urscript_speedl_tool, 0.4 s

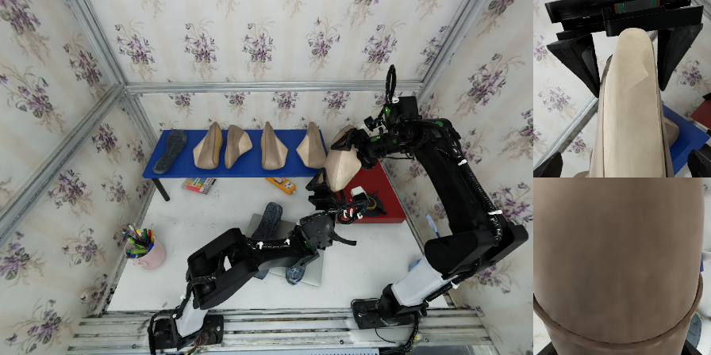R 238 458 485, -60 68 42, 72 69 -9, 76. L 195 490 406, 26 -23 94, 65 76 0, 95. Camera 789, 1 76 65, 100 -1 0

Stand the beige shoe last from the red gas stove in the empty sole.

speedl(in_tool([0.000, 0.000, 0.000, 0.00, 0.00, 0.00]), a=5) # right
rq_move(162) # right
speedl(in_tool([0.000, 0.001, 0.011, 0.00, -0.01, 0.00]), a=5) # left
rq_move(0) # left
